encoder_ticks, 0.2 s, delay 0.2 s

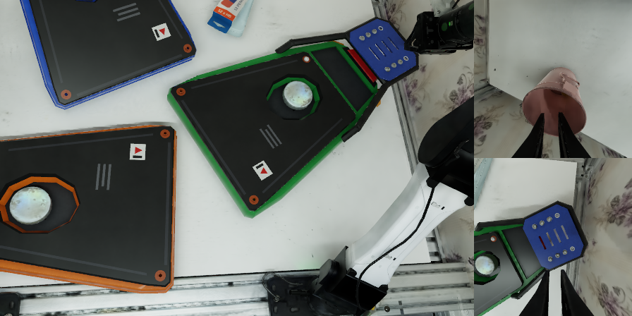R joints -27 125 122 -71 -11 -30, 446 -498 164, 36 4 -93, 9 -100 -1, 18. L joints 11 139 142 -80 0 76, 505 404 128, 23 5 -97, -88 -41 -23, 18. Camera -11 -5 735, 35 -20 -92, -7 -98 19
1745,3465,3439,1244,1926,1703,18,2175,3632,3660,1140,2043,2916,18

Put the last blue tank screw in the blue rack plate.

1745,3465,3438,1244,1926,1703,18,2176,3532,3674,1093,2048,2916,18
